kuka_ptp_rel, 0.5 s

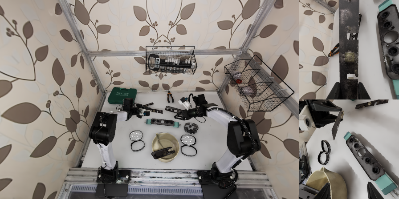R joints 9 98 66 -32 -50 -10, 345 -110 154, 16 81 -56, 59 -53 -60, 50. L joints -11 110 60 11 46 84, 430 96 117, 39 -82 -42, -68 5 -74, 24. Camera -145 48 887, 66 4 -75, 1 -100 -4

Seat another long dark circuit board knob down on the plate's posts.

R: PTP_REL {A1 -0.68, A2 7.00, A3 0.93, A4 16.19, A5 -12.79, A6 24.22}
R: GRIP(50.2)
L: PTP_REL {A1 -1.06, A2 5.83, A3 1.51, A4 15.99, A5 11.44, A6 4.59}
L: GRIP(19.3)
